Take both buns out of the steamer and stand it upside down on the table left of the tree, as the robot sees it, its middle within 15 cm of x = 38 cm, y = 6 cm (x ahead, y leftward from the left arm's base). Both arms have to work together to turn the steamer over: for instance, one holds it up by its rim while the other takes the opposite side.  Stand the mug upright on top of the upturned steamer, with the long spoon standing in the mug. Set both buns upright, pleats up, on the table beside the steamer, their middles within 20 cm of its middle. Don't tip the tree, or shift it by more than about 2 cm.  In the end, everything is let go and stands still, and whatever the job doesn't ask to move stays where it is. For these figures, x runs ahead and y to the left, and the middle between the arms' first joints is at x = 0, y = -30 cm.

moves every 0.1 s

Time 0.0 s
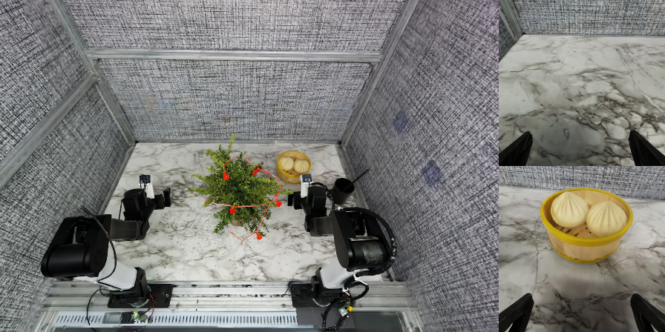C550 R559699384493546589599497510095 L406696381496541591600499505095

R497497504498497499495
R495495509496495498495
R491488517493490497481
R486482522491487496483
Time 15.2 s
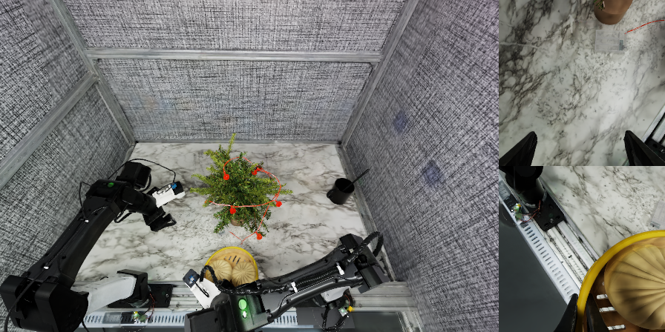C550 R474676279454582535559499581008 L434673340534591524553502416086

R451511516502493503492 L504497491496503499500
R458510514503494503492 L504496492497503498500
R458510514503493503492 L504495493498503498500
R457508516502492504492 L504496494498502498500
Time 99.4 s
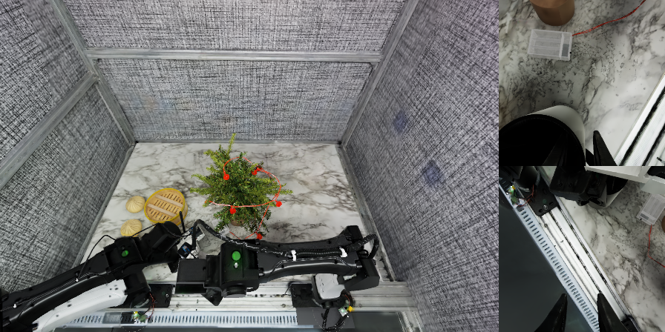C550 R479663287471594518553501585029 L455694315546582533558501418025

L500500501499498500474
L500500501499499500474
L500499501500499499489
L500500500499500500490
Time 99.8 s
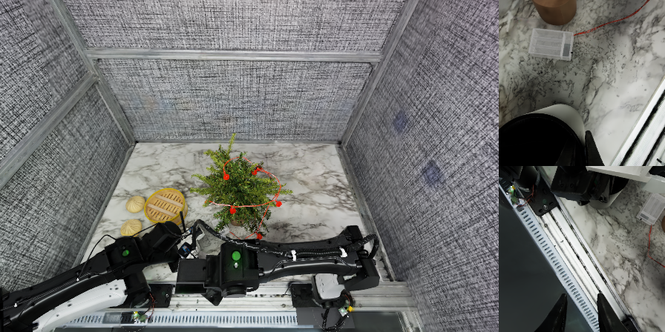C550 R479663287471594518553501585029 L455694316545583534559501419010

L500500499499500500490
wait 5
L500491500
L500483500
L495469503499498499490
L493455509501496497490
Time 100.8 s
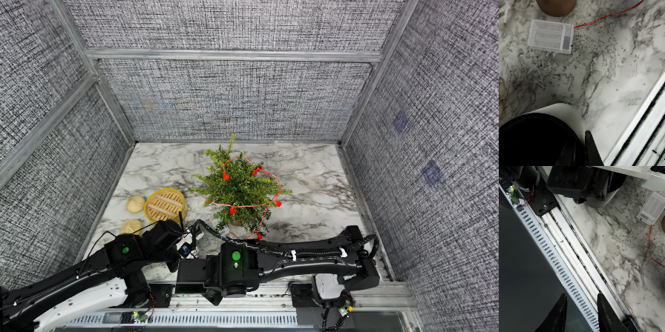C550 R479663287471594518553501585029 L453692315541586530561499421010

L482445522504492495490
L472444530506491496491
L464449536506491498491
L464453537506493500491
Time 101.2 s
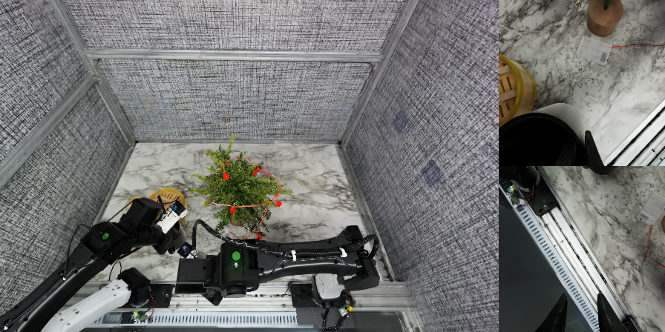C550 R479663287471594518553501585029 L441677326536584540577498436010

L475463536505498501491
L484471536505502500491
L489475537506504499491
L496478527508505498491
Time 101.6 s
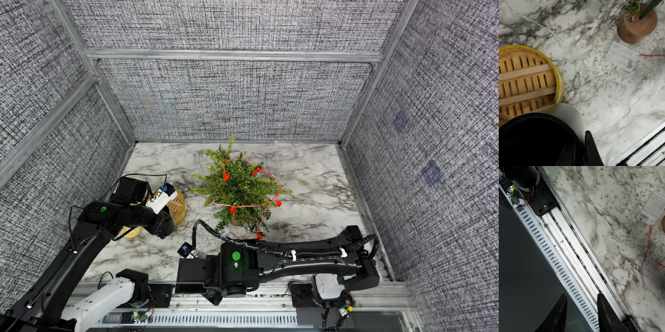C550 R479663287471594518553501585029 L433674337530587538582496443010

L496479531510505498491
L496480537510504498491
L492481547510502498491
L495480541512503499491
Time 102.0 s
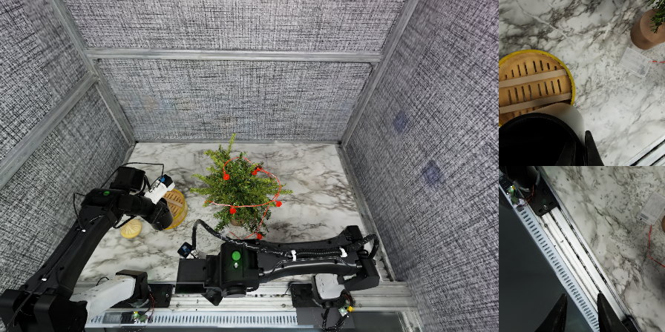C550 R479663287471594518553501585029 L429675345529589536584495445010

L497480537513504498491
L499481534513504498491
L498483535511503498491
L498484533511503499491
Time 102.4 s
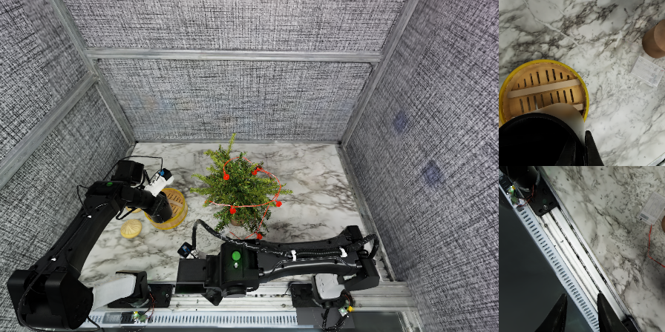C550 R479663287471594518553501585029 L427676352529588537584495446010

L499482529512504498491
L500480526512504498491
L501480523512504498491
L502481523511504499491
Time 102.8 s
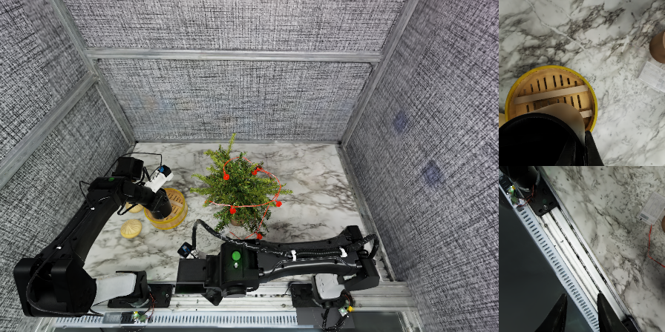C550 R479663287471594518553501585029 L426677356529588538585495447010

L501482522511504499491
L501482522511503499491
L500482521511503499491
L501480519511504499491
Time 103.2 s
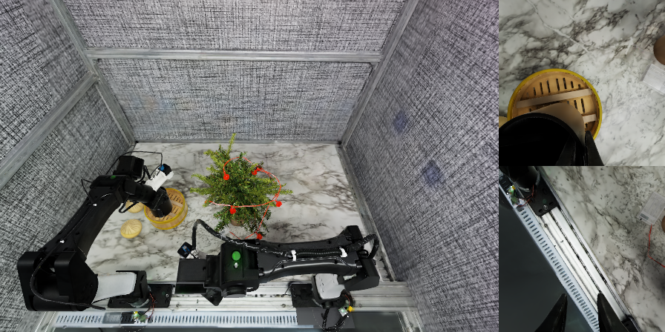C550 R479663287471594518553501585029 L425678358529588538585495447010

L502479517511504499491
L503479515511504499491
L504479514511504498491
L504479513511504498491
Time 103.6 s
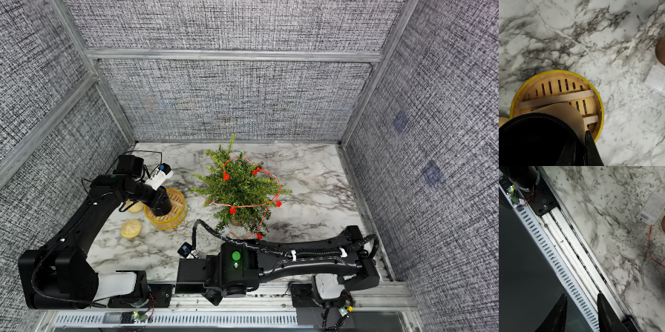C550 R479663287471594518553501585029 L425678359529588538585495447010

L504479513510504498491
L503481512509503499491
L502485509508503499491
L501492504505502500491
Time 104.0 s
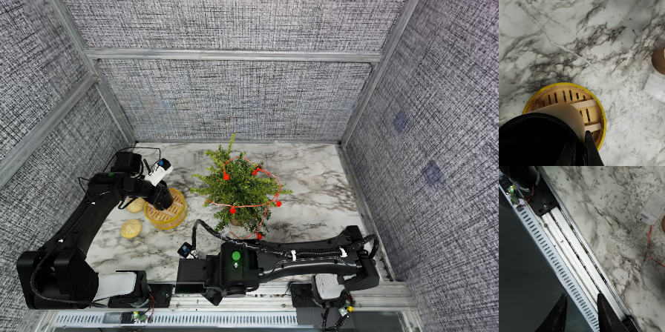C550 R479663287471594518553501585029 L425673362531584544583498444010

L501497500
L500499498
hold
hold
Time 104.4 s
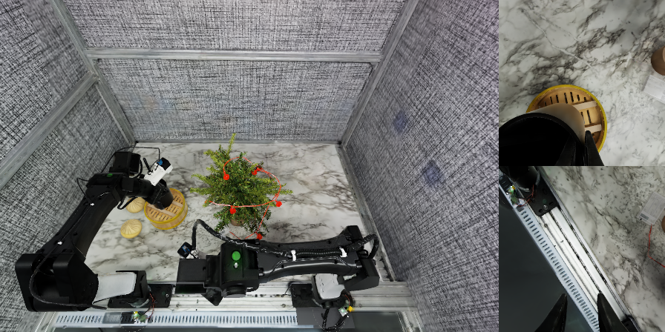C550 R479663287471594518553501585029 L425672363531583545583500444010

L500502499
L500502499
L500502499
L500502499
L500502499
L500502499
L500502499
L500502499
L500502499
L500502499
L500502499
L500502499
L501510498
L502516498
L502517499
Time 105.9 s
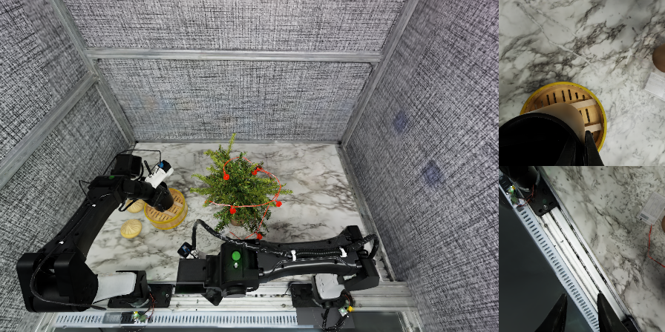C550 R479663287471594518553501585029 L425676361531584544583498444010

L502512501
L502507505503500500491
L501506506504500500491
L501505505503500500491
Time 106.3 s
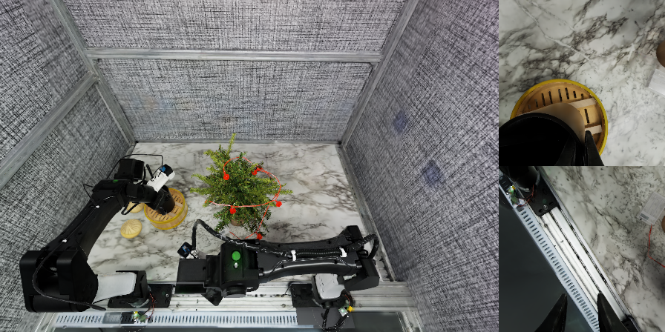C550 R479663287471594518553501585029 L426680361531584543582498443010

L500505504
L501505504
L501503503
L501503503
